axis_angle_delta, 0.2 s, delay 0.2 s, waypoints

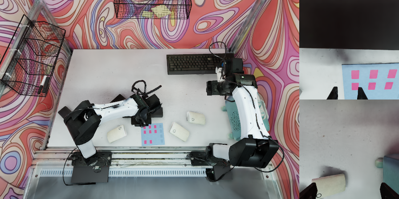R 293 -321 208, 40 0 -92, 0 -100 0, 80. L 177 48 47, 0 0 -100, 4 -100 0, 23. Camera -142 -2 945, 46 1 -89, 0 -100 -1

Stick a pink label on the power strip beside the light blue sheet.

right position: -0.1 0.0 0.0; rotation: 0.96 -0.01 -0.27 1.0; gripper: 8.0
left position: -0.4 -1.0 -2.0; rotation: 0.01 0.26 0.97 2.5; gripper: 2.4
